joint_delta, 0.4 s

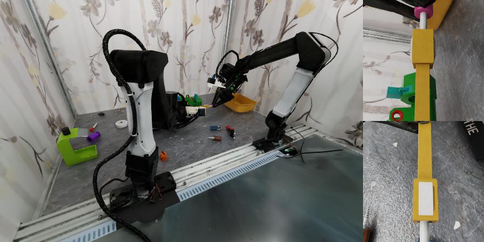R joints 14 79 54 -47 -41 -49, 242 -127 139, 6 69 -72, 94 -28 -19, 15. L joints -40 96 24 64 20 80, 267 -8 129, 46 -88 -15, -26 3 -96, 10. Camera -328 326 430, 80 -37 -48, -42 -91 0

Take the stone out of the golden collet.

R463487492463485455485 L500500500500499500490
